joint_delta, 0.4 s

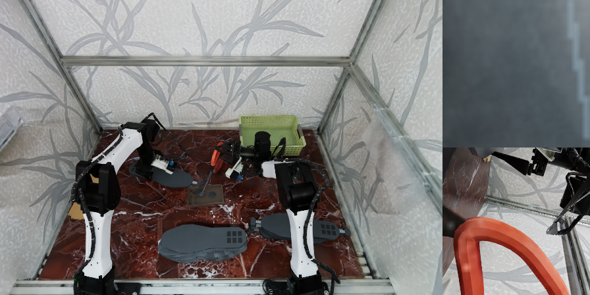R joints 11 131 80 41 -70 -113, 484 -53 137, 16 99 -6, -21 9 97, 56. L joints -10 130 115 -76 -1 94, 432 224 72, -2 1 -100, -97 26 2, 65. Camera -124 -59 888, 64 0 -76, 0 -100 0

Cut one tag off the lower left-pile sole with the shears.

R503499498507503504459 L506478460527502581459
